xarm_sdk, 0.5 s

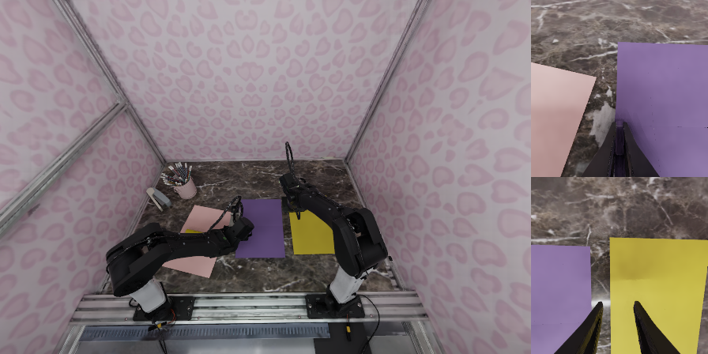R 376 -192 66, 35 -9 -93, 1 -100 10, 37. L 306 62 16, 69 -3 -72, 0 -100 3, 8. Camera -47 -60 802, 64 0 -77, -1 -100 0
right.set_servo_cartesian([375.6, -192.2, 66.1, 174.1, -20.2, 2.6])
right.set_gripper_position(354)
left.set_servo_cartesian([305.7, 61.7, 15.8, 177.3, -43.9, 1.7])
left.set_gripper_position(81)

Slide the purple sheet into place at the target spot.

right.set_servo_cartesian([385.3, -185.3, 87.0, 176.3, -23.8, 1.8])
right.set_gripper_position(356)
left.set_servo_cartesian([303.7, 61.4, 24.8, 176.2, -44.5, 3.1])
left.set_gripper_position(20)
